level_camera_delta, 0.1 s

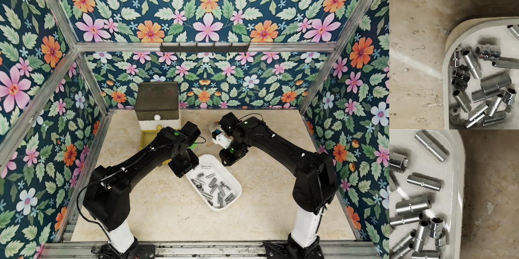R 140 754 436, -15 99 5, 78 9 62, 39. L -24 746 385, 19 98 3, 79 -18 58, 41. Camera 884, 0 78 63, 100 0 0

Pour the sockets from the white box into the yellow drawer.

R514507494485500493501 L508522484489498501499
